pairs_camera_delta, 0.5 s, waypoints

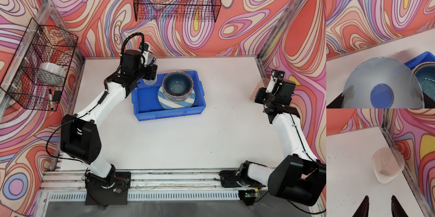R 467 -74 842, 27 -36 89, 95 26 -19, 29. L -71 -202 855, 30 -47 83, 94 30 -17, 80. Camera 896, -1 -48 -88

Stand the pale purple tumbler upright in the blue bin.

R: position x=+18 y=+3 z=+12 rotation rx=+1.1 ry=-0.6 rz=+1.3 grip=+1 | L: grip=-24
